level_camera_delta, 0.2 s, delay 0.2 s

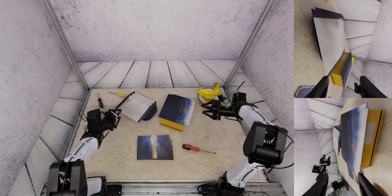R 327 699 525, -82 38 41, 35 92 -16, 51. L -177 708 499, 50 36 79, 22 -93 28, 50. Camera 880, -1 75 66, 100 2 0

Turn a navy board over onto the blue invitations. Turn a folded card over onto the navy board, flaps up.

R499519511515503518499 L504519508523502488500
